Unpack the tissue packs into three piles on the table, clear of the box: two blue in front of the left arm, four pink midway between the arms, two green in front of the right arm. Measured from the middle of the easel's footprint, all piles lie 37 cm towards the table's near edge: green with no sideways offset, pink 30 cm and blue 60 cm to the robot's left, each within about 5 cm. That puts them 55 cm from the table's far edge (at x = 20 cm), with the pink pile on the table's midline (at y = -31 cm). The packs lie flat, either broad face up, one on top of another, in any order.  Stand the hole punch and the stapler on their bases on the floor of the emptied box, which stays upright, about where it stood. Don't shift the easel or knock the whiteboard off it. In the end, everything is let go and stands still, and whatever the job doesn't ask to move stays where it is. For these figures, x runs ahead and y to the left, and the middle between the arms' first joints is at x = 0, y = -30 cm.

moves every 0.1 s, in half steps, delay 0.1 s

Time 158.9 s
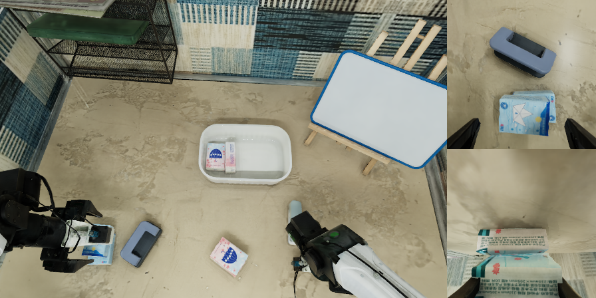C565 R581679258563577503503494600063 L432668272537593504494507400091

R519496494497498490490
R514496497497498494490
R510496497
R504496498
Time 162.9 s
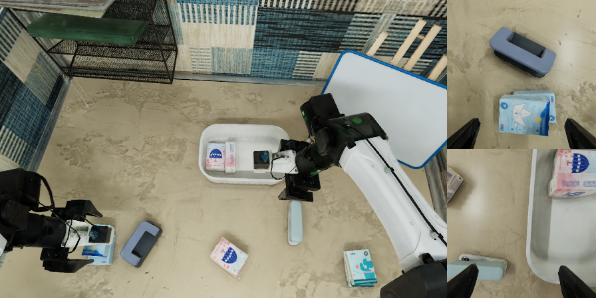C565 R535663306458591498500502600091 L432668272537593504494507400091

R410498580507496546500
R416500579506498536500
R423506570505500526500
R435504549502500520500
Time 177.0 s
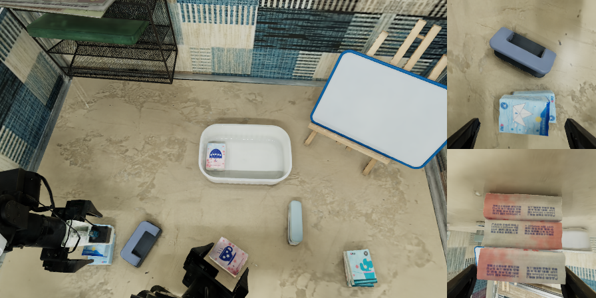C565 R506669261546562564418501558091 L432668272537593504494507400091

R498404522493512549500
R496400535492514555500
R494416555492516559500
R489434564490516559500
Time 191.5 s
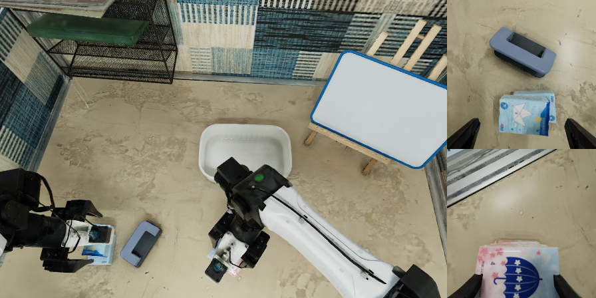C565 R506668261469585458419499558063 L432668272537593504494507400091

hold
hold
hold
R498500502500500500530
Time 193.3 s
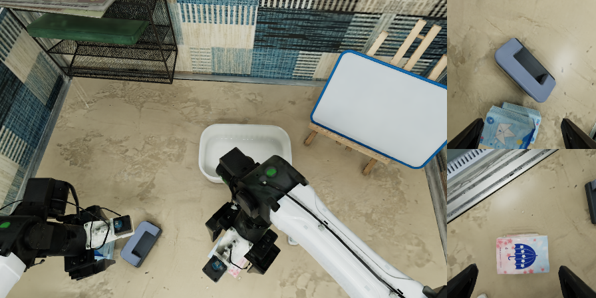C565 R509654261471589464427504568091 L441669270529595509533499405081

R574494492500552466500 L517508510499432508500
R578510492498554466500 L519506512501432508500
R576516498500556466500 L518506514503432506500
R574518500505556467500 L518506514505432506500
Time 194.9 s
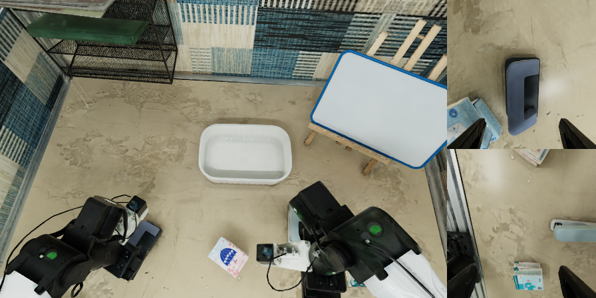C565 R547657256495600492513508599091 L450673270513597522586500450078

R522514514510524495500
R520516514510524495500
R523516512508524495500
R521514510510522495500
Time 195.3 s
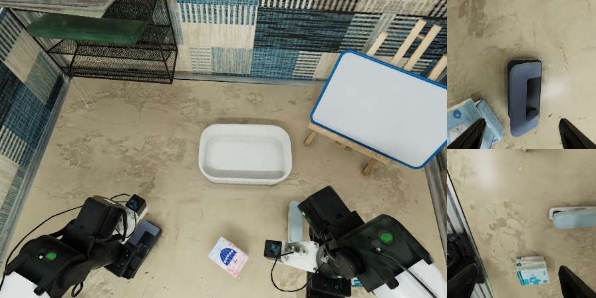C565 R550657256498600495522505598091 L450672270512597523587501450078

R521512512510522497500
R521514512510522495500
R519514512508520497500
R511512513508514497500
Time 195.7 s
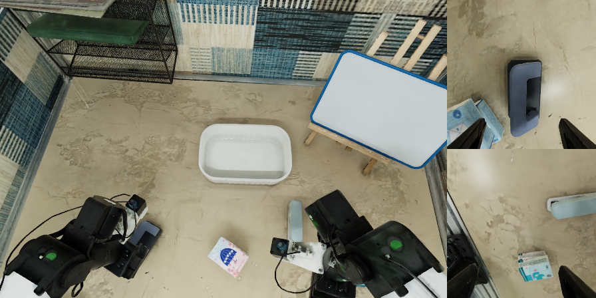C565 R553658256499600498529502596091 L450672270512597523587501450078

R507512511506510499500
R503512512504508500500
R503512510504508500500
R503512510504508500500
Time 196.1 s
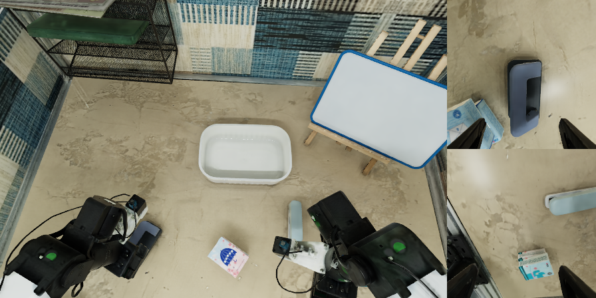C565 R554658256500600499530501595091 L450672270512597523587501450078

R503512510504506500500
R501508510504506500500
R501504508
R499502506
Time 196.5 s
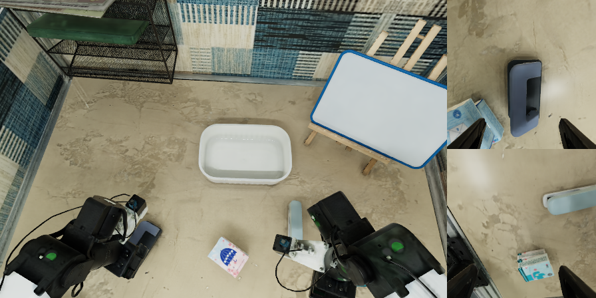C565 R554659257500600500533500594091 L450672270512597523587501450078

hold
hold
hold
hold
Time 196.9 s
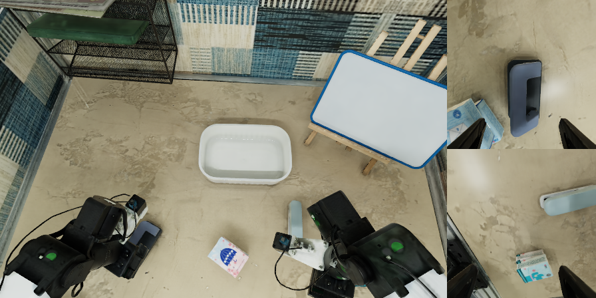C565 R554659257500600501534499594091 L450673270512597523586501450078

L506504495500498500500
L511508491498496500500
L512530497
L509546507
L505546514
L508542517
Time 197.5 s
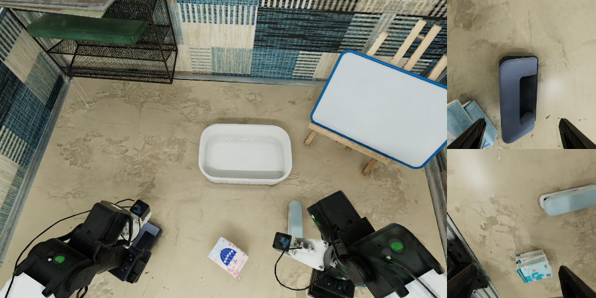C565 R554659257500600501534499594091 L451679267512597519587500450078

L510532523506496497500
L510532523508496497500
L508528519506498497500
L508524519
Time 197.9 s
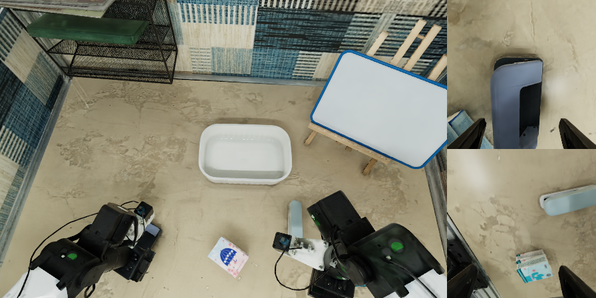C565 R554659257500600501534499594091 L452684269512597520587500450078

L508516517
L508516515
L505518514
L505520512
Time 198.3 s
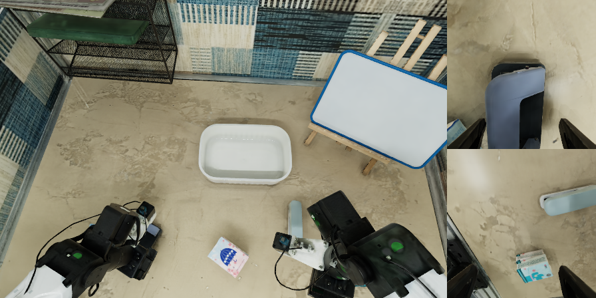C565 R554659257500600501534499594091 L452686270513597522587500450078

L503520512
L503514512
L503508510
L503506510
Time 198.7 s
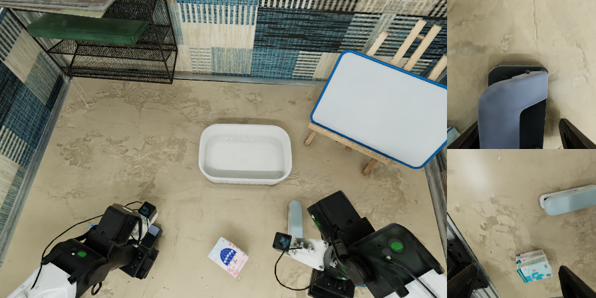C565 R554659257500600501534499594091 L453688270513597522587500450078

L503506506
L503506506
L500506504
L500504504
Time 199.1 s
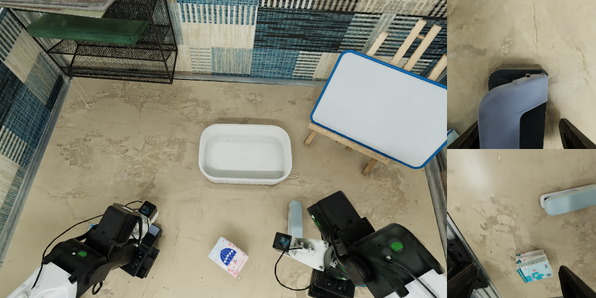C565 R554659257500600501534499594091 L453688271513597522587500450078

L500502504
hold
hold
hold
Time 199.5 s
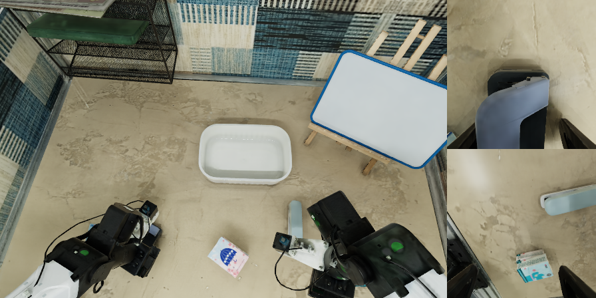C565 R554659257500600501534499594091 L453688271513597522587500451078

hold
L500500500500498502460
L500500500500500500460
L500500500500500500460
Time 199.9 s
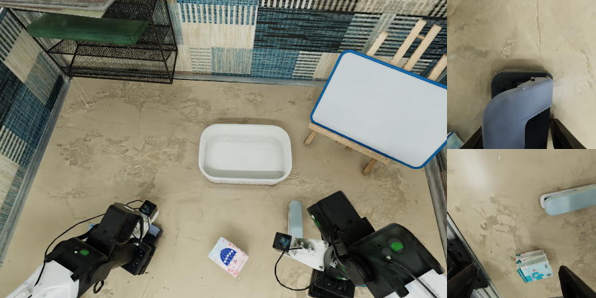C565 R554659257500600501534499594091 L452688271512597523587501451056

L502498498500500500460
L502500498500500500460
L502500498498500498460
L504490502
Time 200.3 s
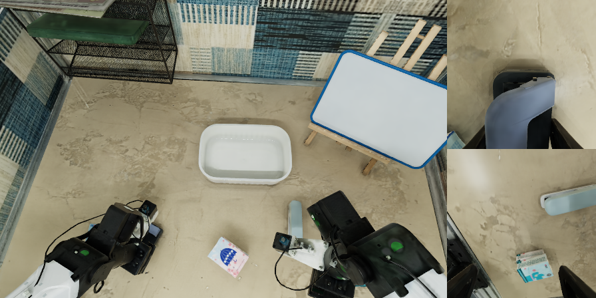C565 R554659257500600501534499594091 L453688271512597523588501452056

L507480505
L511460509500498500490
L516444516
L532434535504492498490
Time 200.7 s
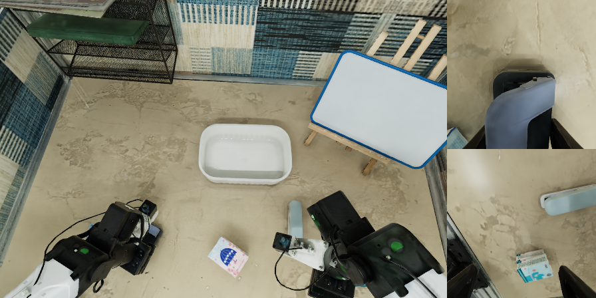C565 R554659257500600501534499594091 L453686271511597521588500452056

L541434546506488497490
L548440553504484498490
L546448555504482500490
L546452557504480500490
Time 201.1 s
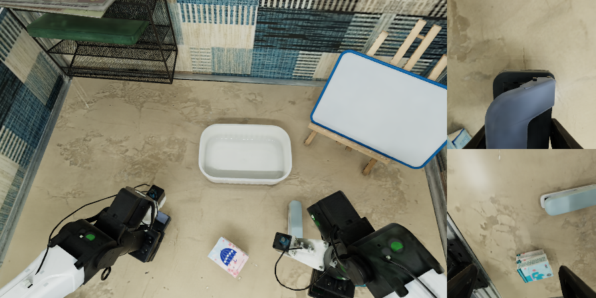C565 R554659257500600501534499594091 L461677279512597523590499456056

L546452559506480499490
L549454561506480499490
L549454563506480499490
L551456565506478499490
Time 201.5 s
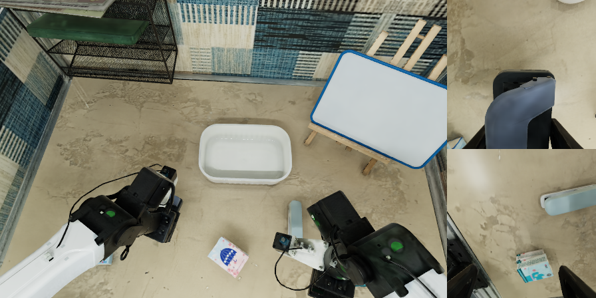C565 R554659257500600501534499594091 L470672288511596525593499463056

L551458565506478499490
L551460563506480499490
L549462563506480499490
L549464563508480499490
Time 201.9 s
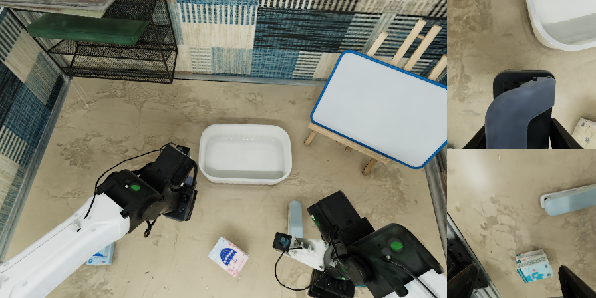C565 R554659257500600501534499594091 L479667298510596527596498472056

L549466563508480499490
L549468563508480501490
L549468563506480501490
L549472563506482501490
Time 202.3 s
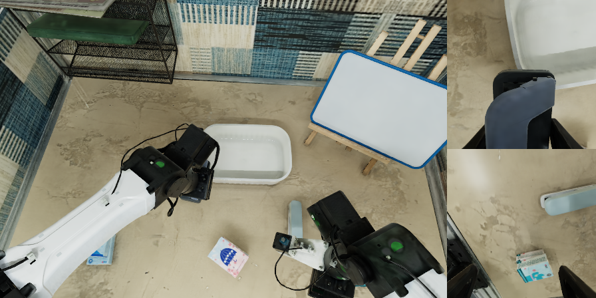C565 R554659257500600501534499594091 L487664307509595530598498479056

L544474560506482501490
L540480554506482501490
L538482552506482501490
L537488550506484501490
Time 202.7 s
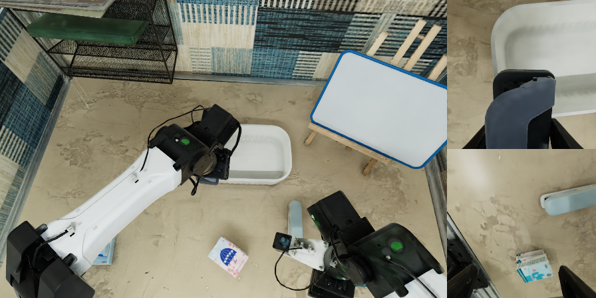C565 R554659257500600501534499594091 L497662318508594532599496487056

L535492549506484501490
L533496545504488502490
L530498541504490504490
L526504539504492504490
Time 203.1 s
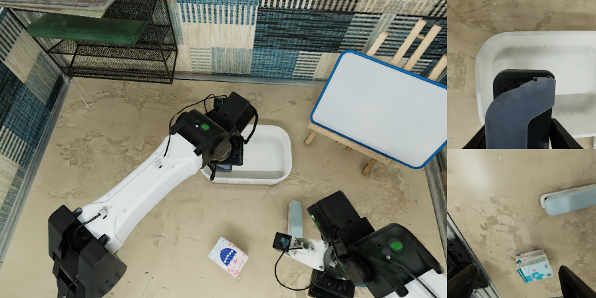C565 R554659257500600501534499594091 L505663326507594534600495493056

L524512536502494504490
L510528521499496508490
L501542510495496511490
L492550501493498513490
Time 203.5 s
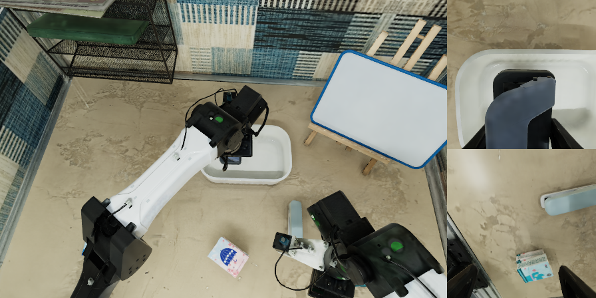C565 R554659257500600501534499594091 L508667330506594533600495494056

L492550501493498511490
L496546504499498508490
L497542506
L497534508
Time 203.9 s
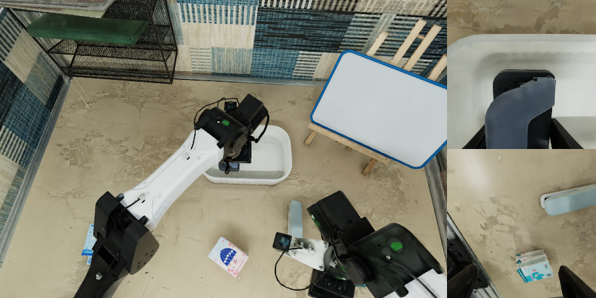C565 R554659257500600501534499594091 L507678328501596527600500495056

L501528512506498501490
L504512518510498499490
L506508517510498497490
L501508514508498499490
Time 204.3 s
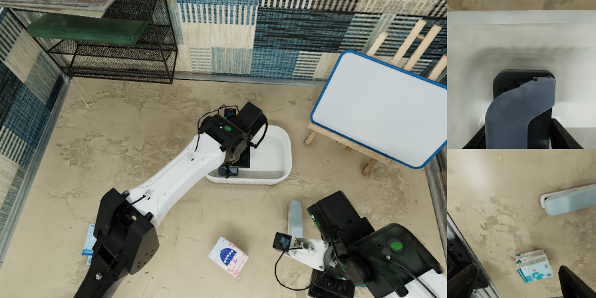C565 R554659257500600501534499594091 L507684328500596526600501495056

L501504514508498499490
L501502514510498499490
L501502514508500499490
L499500512508500499490
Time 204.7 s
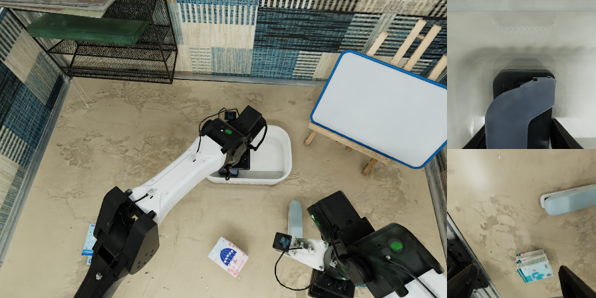C565 R554659257500600501534499594091 L507688328500597526600501495056

L501492514510500499490
L499492514508498499490
L499492514508500499490
L499492514508500499490
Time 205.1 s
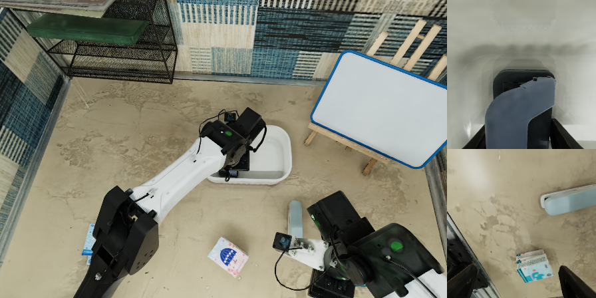C565 R554659257500600501534499594091 L507688328501596527600501495056

L499492514508500501490
L499492514508498501490
L499492514508500499490
L499492514508500499490
L499492510506500501490
L499494508
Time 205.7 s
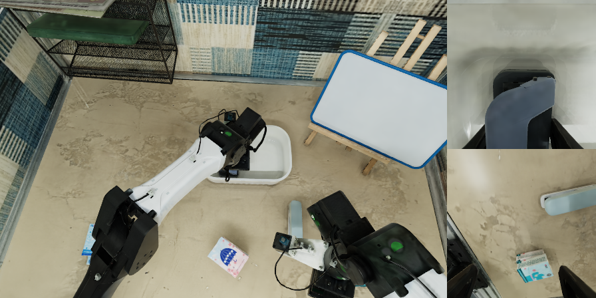C565 R554659257500600501534499594091 L508687329501596528600501496056

L499494506
L498496502
L498496498
L498496498
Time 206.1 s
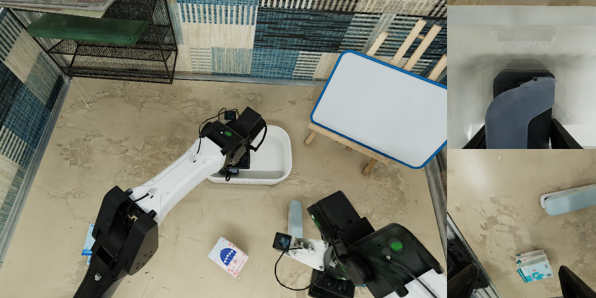C565 R554659257500600501534499594091 L508687330500595530600501496056

L498496498
L500496498
hold
hold
L500504498
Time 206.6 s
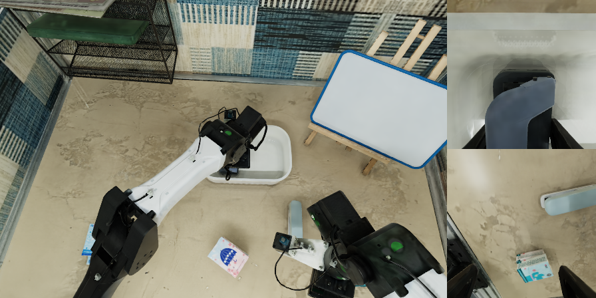C565 R554659257500600501534499594091 L508686330500595530600501496056

L498508496
L500506498
L500506498
L500506498
L500506498
L500506498
L500506498
L500506498500500500517
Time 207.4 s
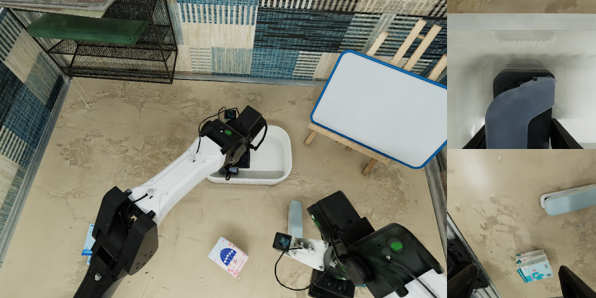C565 R554659257500600501534499594091 L507686330500595530600501496056

L500504498500500500517
L500504500500500500515
L498504498
L498504498
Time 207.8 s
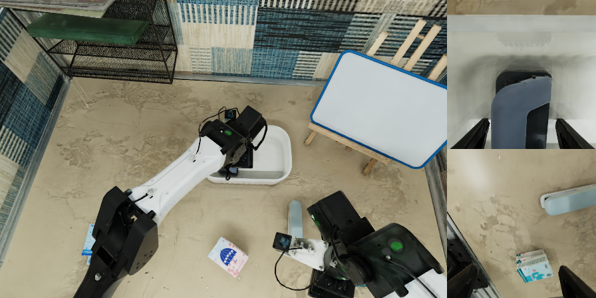C565 R554659257500600501534499594091 L508686330500595531600501496071

L498504496
R497506510502514500493 L500488498
R496510521502530502493 L500476500
R493514531504544502489 L500452500502500498500
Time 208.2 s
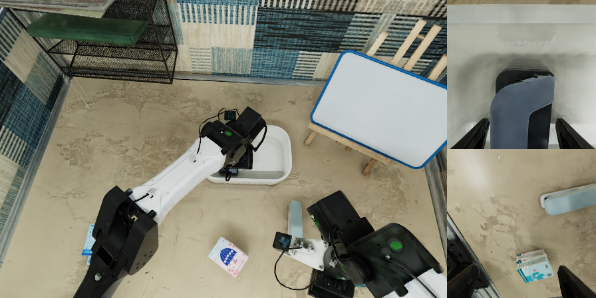C565 R554660258500600500537500593086 L507687330500595530600502496071

R492516539506552501493 L500432500
R490514543510554503489 L500412500506500495500
R491512545512554503492 L500394498506500495500
R492506539512542503495 L498408496
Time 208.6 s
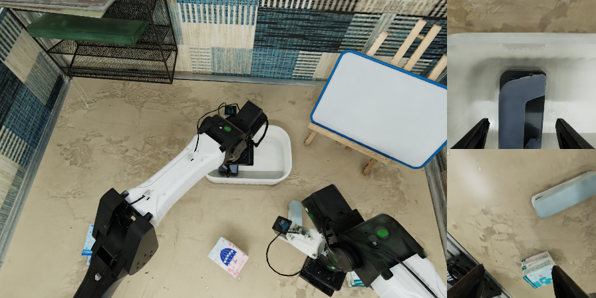C565 R553663261500600501558499582072 L508679331501595531600500496071

R494506539510544501492 L485402495506500495500
R494506543510548501492 L471410491506500495500
R493508549512554503489 L453412491
R492506553514556503492 L445396496508502495500
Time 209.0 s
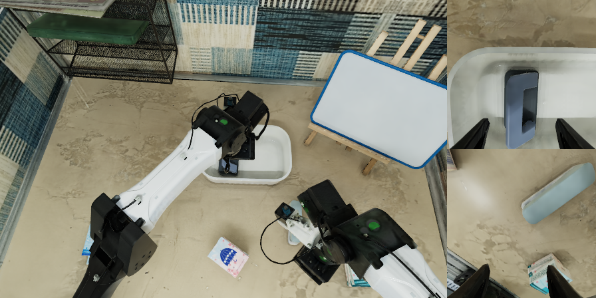C565 R552666264501600500573499568061 L507671330502595532600500495071

R490504557517558504489 L432400503509500493500
R488502560517560504493 L420418504507500493500
R490504559519560504500 L420446504506500495500
R490502561519560504500 L427464510507502493500
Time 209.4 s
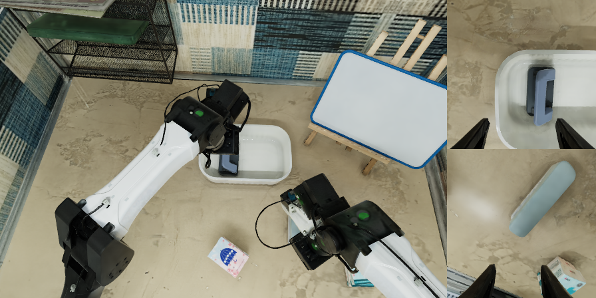C565 R550669269500600503589498546051 L494661330501594534600501496071

R490504559519560504500 L435484511505504493500
R490504561517560504500 L441492512507504491500
R490504561517560504500 L447496516507504491500
R490504561519558506500 L449500515507504491500
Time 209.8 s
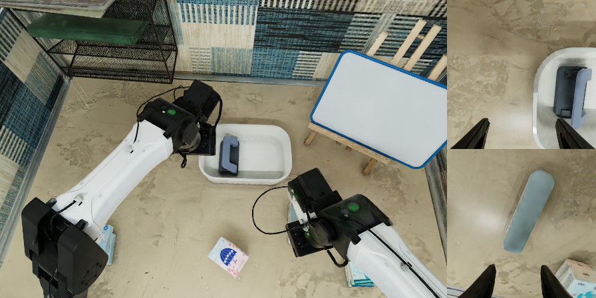C565 R549671274501600504598498521051 L481667330498595531600503497071

R495498551517544504500 L474486517509504489500
R497500547517540504500 L479486514509504489500
R497502545514538503500 L483486514509504489500
R497504545514538503500 L479490510507504491500
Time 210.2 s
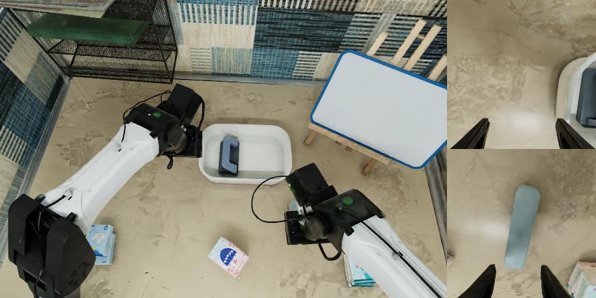C565 R548673278500600507600500501051 L475672331498595530600503496071

R498500538514528501500 L485482512507502491500
R500492534514520501500 L489478513507502491500
R501490530512512501500 L493476511505502491500
R501490526512508499500 L493480507503502492500
